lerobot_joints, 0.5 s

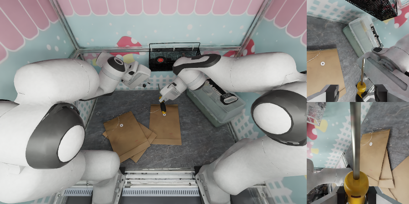R joints 38 -6 -16 -138 56 111 -7, 364 -16 295, -37 71 -60, 49 -40 -77, 23. L joints 0 -17 -12 -138 -63 116 81, 431 78 373, 0 -78 -62, -25 -60 76, 43. Camera -127 37 887, 63 0 -78, 0 -100 -1
{"right_j1.pos": 37.5, "right_j2.pos": -6.4, "right_j3.pos": -16.4, "right_j4.pos": -138.1, "right_j5.pos": 55.8, "right_j6.pos": 110.9, "right_j7.pos": -6.9, "right_grip.pos": 29, "left_j1.pos": -0.4, "left_j2.pos": -17.1, "left_j3.pos": -12.2, "left_j4.pos": -138.4, "left_j5.pos": -63.3, "left_j6.pos": 115.9, "left_j7.pos": 80.8, "left_grip.pos": 56}

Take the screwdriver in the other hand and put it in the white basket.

{"right_j1.pos": 37.5, "right_j2.pos": -7.1, "right_j3.pos": -16.4, "right_j4.pos": -138.6, "right_j5.pos": 55.8, "right_j6.pos": 111.1, "right_j7.pos": -6.6, "right_grip.pos": 0, "left_j1.pos": -0.9, "left_j2.pos": -15.0, "left_j3.pos": -11.9, "left_j4.pos": -136.6, "left_j5.pos": -63.6, "left_j6.pos": 113.8, "left_j7.pos": 82.3, "left_grip.pos": 55}
